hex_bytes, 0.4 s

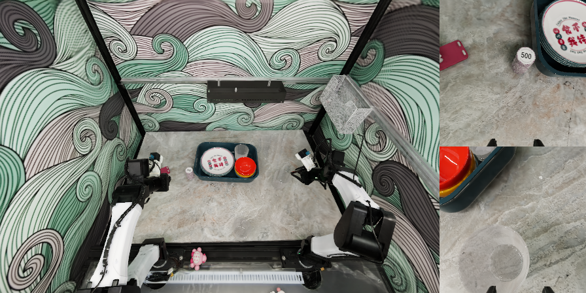R 367 741 462, -47 70 53, 81 12 57, 34. L -231 670 385, 19 74 64, 98 -18 -8, 29. Camera 884, 0 76 65, 100 0 0

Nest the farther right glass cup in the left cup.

7BE85893D7F97FC801A23800800800800800800AED
